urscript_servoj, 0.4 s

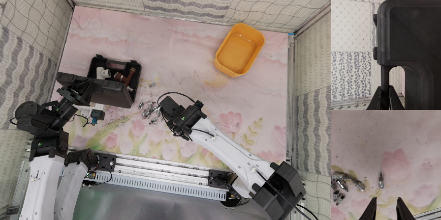R joints 53 102 72 -61 1 84, 191 -54 60, -1 -1 -100, -51 -86 1, 27. L joints 18 40 21 7 43 96, 286 282 217, 89 -42 -15, -17 1 -99, 13. Camera 140 3 738, 17 2 -99, 14 -99 0
servoj([0.9271, 1.7791, 1.2649, -1.0568, 0.0112, 1.4600]) # right
rq_move(177) # right
servoj([0.3204, 0.7049, 0.3652, 0.1279, 0.7475, 1.6677]) # left
rq_move(219) # left

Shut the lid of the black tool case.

rq_move(179) # right
servoj([0.2667, 0.8615, 0.5068, -0.0575, 0.6391, 1.7228]) # left
rq_move(255) # left
